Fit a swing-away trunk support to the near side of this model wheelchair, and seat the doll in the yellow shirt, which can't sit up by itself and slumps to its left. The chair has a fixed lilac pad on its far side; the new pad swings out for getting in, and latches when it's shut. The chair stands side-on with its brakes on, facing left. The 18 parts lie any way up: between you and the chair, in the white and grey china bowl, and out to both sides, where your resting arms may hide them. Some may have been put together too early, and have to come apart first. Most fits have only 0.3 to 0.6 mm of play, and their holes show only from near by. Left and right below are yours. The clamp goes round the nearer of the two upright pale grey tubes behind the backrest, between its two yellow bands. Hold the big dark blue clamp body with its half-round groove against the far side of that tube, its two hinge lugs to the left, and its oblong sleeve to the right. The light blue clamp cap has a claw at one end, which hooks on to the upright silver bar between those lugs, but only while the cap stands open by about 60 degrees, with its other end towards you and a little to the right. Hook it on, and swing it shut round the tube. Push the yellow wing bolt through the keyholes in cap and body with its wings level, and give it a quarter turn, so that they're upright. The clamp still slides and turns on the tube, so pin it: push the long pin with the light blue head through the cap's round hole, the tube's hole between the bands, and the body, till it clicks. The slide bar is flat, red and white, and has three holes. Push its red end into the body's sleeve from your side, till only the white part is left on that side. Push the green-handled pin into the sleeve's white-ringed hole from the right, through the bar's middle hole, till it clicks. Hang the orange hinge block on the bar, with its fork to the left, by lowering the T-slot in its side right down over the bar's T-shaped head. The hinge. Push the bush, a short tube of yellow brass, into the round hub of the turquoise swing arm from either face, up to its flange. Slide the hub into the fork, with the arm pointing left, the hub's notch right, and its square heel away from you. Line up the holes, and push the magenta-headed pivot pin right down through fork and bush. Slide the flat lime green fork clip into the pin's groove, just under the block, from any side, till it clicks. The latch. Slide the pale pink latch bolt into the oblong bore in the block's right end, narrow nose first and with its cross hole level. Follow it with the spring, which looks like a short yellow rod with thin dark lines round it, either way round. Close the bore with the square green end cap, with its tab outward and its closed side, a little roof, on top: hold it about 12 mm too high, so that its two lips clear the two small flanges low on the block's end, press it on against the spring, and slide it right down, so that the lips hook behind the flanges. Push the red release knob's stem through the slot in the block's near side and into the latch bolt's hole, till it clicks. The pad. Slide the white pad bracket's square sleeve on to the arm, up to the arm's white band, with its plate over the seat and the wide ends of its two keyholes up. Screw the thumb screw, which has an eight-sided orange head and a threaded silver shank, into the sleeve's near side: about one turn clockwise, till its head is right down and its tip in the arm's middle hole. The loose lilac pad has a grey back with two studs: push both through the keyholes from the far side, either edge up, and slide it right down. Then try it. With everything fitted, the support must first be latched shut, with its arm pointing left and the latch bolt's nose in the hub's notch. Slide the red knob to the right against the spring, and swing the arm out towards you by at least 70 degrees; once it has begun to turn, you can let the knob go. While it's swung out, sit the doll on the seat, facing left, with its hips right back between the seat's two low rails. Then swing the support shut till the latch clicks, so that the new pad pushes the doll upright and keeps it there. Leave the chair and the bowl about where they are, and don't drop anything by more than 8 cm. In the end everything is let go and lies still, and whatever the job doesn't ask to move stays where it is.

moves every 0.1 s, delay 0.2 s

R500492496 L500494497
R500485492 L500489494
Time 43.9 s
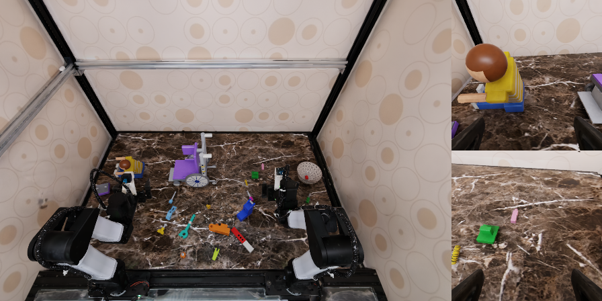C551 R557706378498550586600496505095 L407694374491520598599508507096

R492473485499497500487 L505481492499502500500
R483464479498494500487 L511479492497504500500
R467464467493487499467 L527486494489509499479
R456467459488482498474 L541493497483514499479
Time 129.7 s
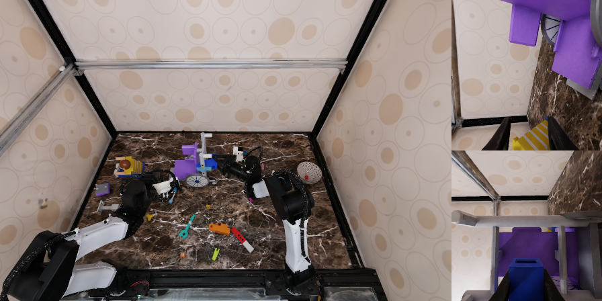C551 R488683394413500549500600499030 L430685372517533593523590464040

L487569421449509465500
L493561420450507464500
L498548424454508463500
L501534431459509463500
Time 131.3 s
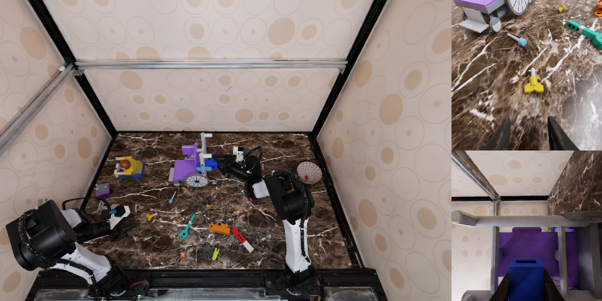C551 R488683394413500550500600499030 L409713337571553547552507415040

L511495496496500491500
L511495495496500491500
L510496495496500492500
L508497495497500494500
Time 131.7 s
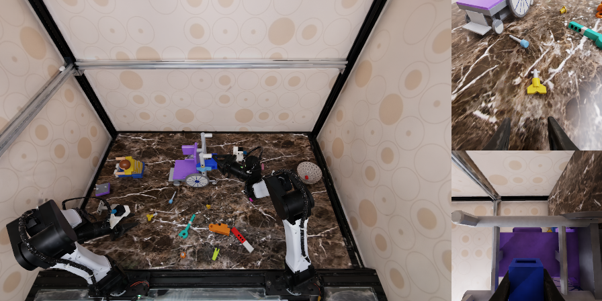C551 R488683394413500550499600500030 L409713337571552547552506415040

L505498497498500496500
L503499498
L501500499
hold
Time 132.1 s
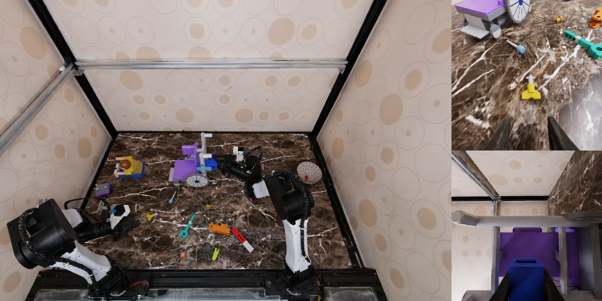C551 R488683394413500550499600500030 L412712337574548546552501415040

hold
hold
L507505504
L513508508
L512508508
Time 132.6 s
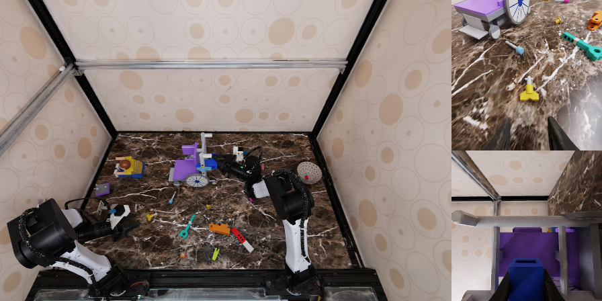C551 R488683394413500550499600500030 L412712336575548546552500415040

L507505513503498502500
L503503516504497503500
L504502516505498503500
L502502515505498503500
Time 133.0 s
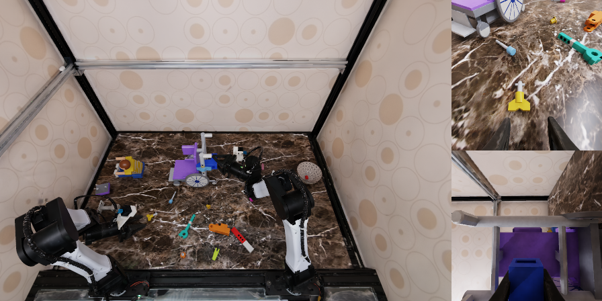C551 R488683394413500550499600500030 L418715337577548542551496414040

L499500514505497503500
L499501513505498503500
L499502512505498503500
L500503512505499503500
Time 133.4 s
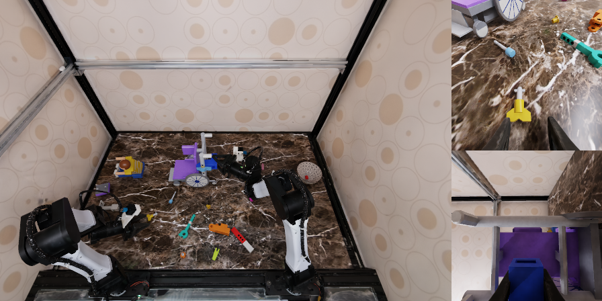C551 R488683394413500550499600500030 L420717338576549543551495414040

L499503510505499503500
L497501509505499503500
L496501508504499503500
L496500507504499502500
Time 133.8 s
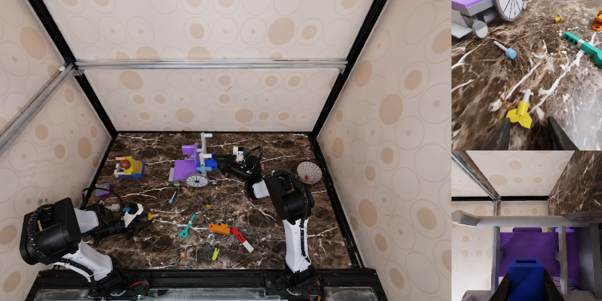C551 R488683394413500550499600500030 L421718340576549544552497414040

L497500506503499502500
L497500505503500502500
L498500504503500502500
L498500503
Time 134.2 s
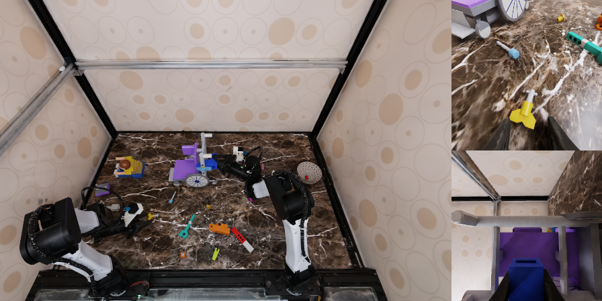C551 R488683394413500550499600500030 L421718340575549545552498415040

L499500502
hold
hold
hold
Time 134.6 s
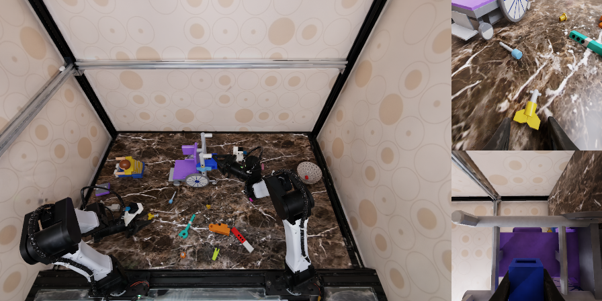C551 R488683394413500550499600500030 L420718341574549546552501415040

L500500499499500500495
L500500499499500500495
L500500499499500500490
L500500499499500500490
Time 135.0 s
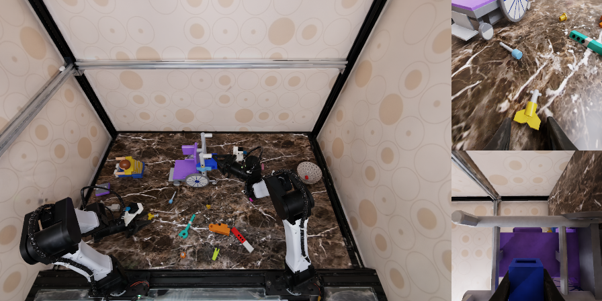C551 R488683394413500550499600500030 L421718341574549546552501415037

L500500499499500500490
L500500500500500500490
L499500500500500500490
L499500500500500500490
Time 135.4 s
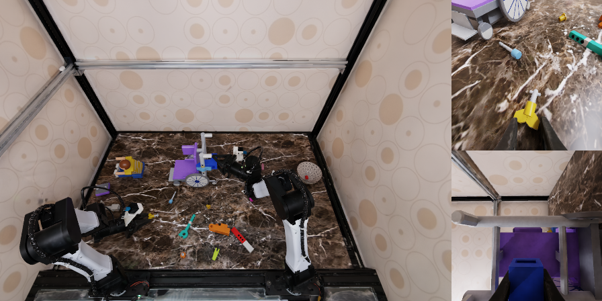C551 R488683394413500550499600500030 L421718341574549546552501415023

L499500500500500500491
L499500501501500501493
L499500501501500501494
L499500502501500501495
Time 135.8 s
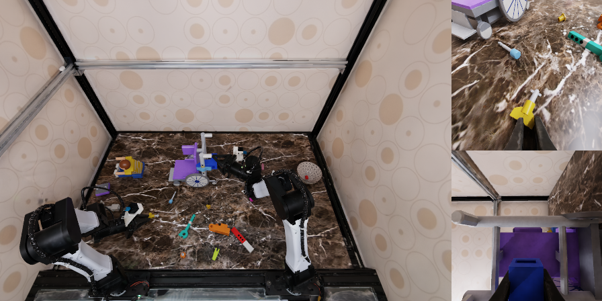C551 R488683394413500550499600500030 L421718341575549545552500415012

L499500502501500501495
L499500502501500501505
L499500501
L499500501
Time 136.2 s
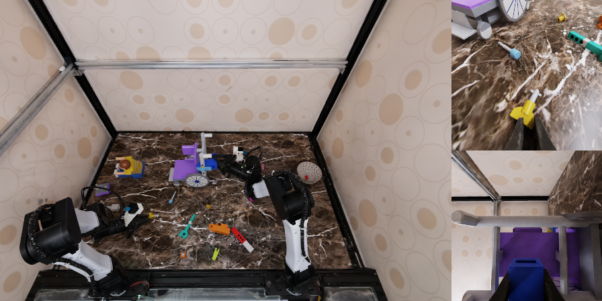C551 R488683394413500550499600500030 L421718341575549545552500415012

hold
hold
L499500501500500500533
L499500500500500500533
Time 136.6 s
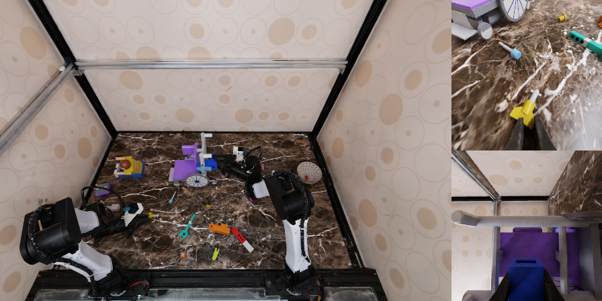C551 R488683394413500550499600500030 L421718341574549546552500415012

L499500500500500500519
hold
hold
hold
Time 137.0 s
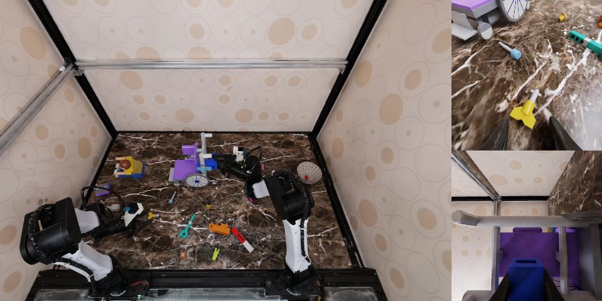C551 R488683394413500550499600500030 L421718341574549546552501415043

hold
hold
hold
hold
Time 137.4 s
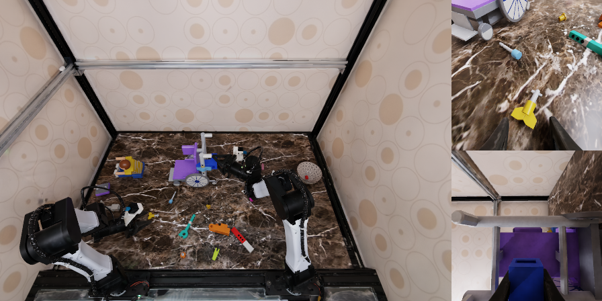C551 R488683394413500550499600500030 L421718341574549546552501414043

hold
L495497497
L490493494
L482489488498501502500
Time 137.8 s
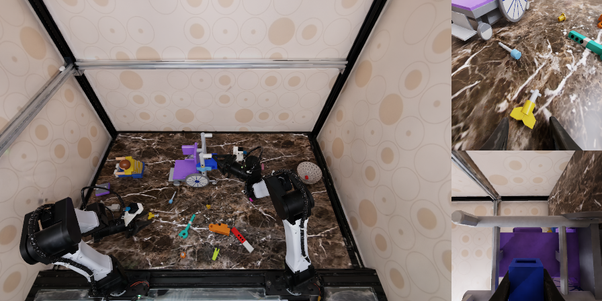C551 R488683394413500550499600500030 L421718341575549545551501414043

L479486482496503503500
L490489480487514513500
L503493479478525522500
L513494482473530533500
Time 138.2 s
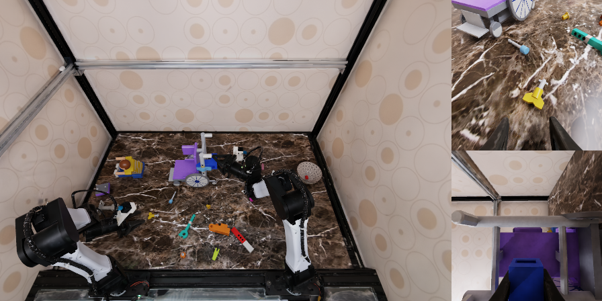C551 R488683394413500550499600500030 L413715341572551546552502415043

L513494484472529540500
L508490487476521545500
L501486492482515548500
L497481496490508546500
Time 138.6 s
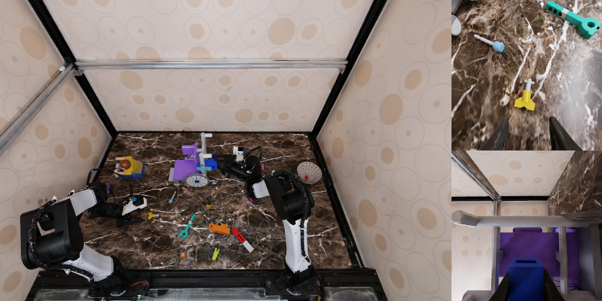C551 R488683394413500550499600500030 L418711341561578512521499402043

L494478501497504543500
L492487502502500536500
L491496504505498529500
L489508502504496520500
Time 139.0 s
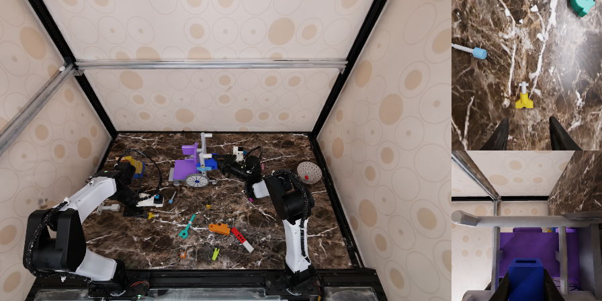C551 R488683394413500550499600500030 L423705342524597498502498400043

L490514503503495512500
L491512503503495507500
L494509503502496504500
L496505503502497503500
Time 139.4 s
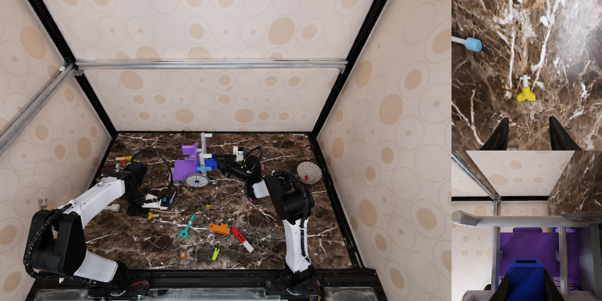C551 R488683394413500550499600500030 L422707342505600500502500400043

L497504501502497502500
L497504500501497502500
L497504500501498502500
L498502500
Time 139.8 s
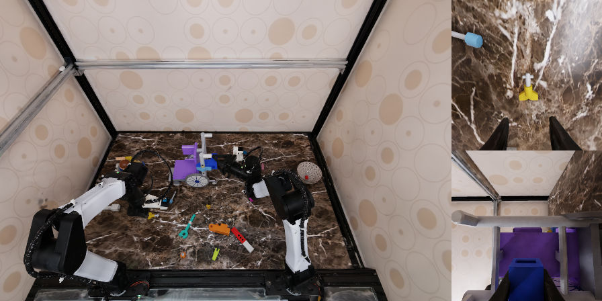C551 R488683394413500550499600500030 L421707343504600501503501400043

hold
hold
hold
hold
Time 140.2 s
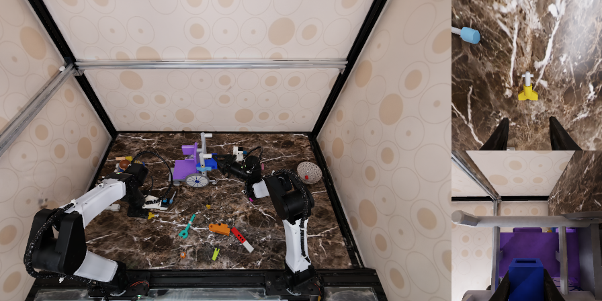C551 R488683394413500550499600500030 L421708343503600502505502400043

hold
L500508500499500500500
L501515501
L501515501
L501517502
